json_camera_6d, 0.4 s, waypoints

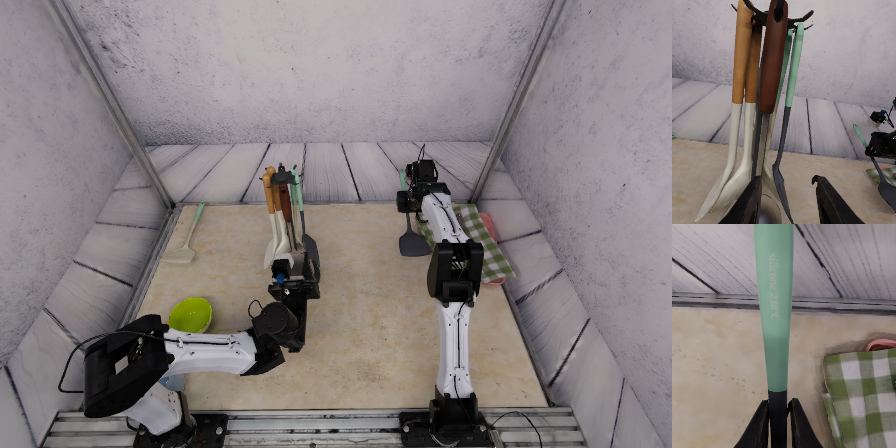R 235 -67 1085, -5 5 100, 100 -4 5, 11. L -90 81 760, 0 -83 56, 99 -9 -14, 37. Camera 891, 0 -67 -74
{"right": {"position": [0.235, -0.067, 1.085], "rotation": [-0.044, -0.998, 0.046, 0.998, -0.041, 0.054], "gripper": 0.011}, "left": {"position": [-0.090, 0.081, 0.760], "rotation": [-0.171, -0.549, -0.818, 0.985, -0.091, -0.144], "gripper": 0.037}}

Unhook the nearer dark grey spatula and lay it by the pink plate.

{"right": {"position": [0.251, -0.020, 1.135], "rotation": [-0.010, -0.989, 0.147, 1.000, -0.008, 0.017], "gripper": 0.006}, "left": {"position": [-0.096, 0.060, 0.766], "rotation": [-0.025, -0.528, -0.849, 0.997, -0.076, 0.018], "gripper": 0.038}}
